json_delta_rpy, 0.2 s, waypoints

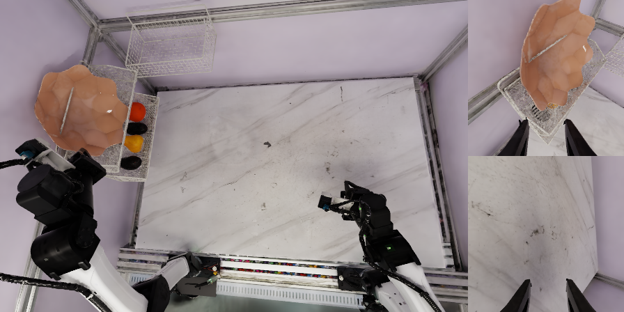R 280 -218 134, 71 18 -68, 70 -17 69, 36. L 285 464 477, 70 54 -47, 63 -78 4, 34. Camera 146 -1 977, 27 17 -95, 5 -99 -16

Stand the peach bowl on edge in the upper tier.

{"right": {"position": {"x": -0.2, "y": 0.0, "z": -0.1}, "rotation": {"roll": 0.0, "pitch": 0.0, "yaw": 0.1}, "grip": 0.39}, "left": {"position": {"x": -6.9, "y": 0.4, "z": -4.6}, "rotation": {"roll": -0.1, "pitch": 1.4, "yaw": 2.3}}}
